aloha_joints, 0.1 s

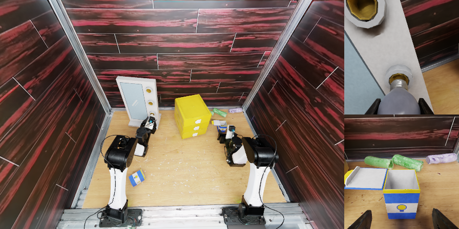R joints -3 124 38 77 0 1, 481 -324 67, 98 -4 -17, -5 -100 -1, 68. L joints -13 125 54 71 -4 20, 538 192 132, 99 -16 0, -15 -93 -34, 42. Camera -76 60 882, 66 -2 -75, -2 -100 1
[-0.226, 2.184, 0.949, 1.235, -0.065, 0.349, 0.48, -0.051, 2.163, 0.664, 1.340, 0.000, 0.010, 0.78]

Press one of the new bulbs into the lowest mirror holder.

[-0.226, 2.184, 0.950, 1.233, -0.065, 0.349, 0.40, -0.051, 2.163, 0.664, 1.340, 0.000, 0.010, 0.78]
